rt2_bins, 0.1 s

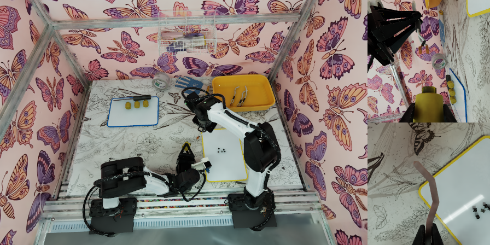R 335 -127 124, 28 -16 -95, -62 -79 -5, 7. L 222 -23 124, 99 -8 -11, -9 20 -98, 31. Camera -150 -9 974, 51 -1 -86, -4 -100 -1

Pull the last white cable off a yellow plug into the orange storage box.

0 128 128 128 128 128 128 255 128 128 128 128 128 128 255
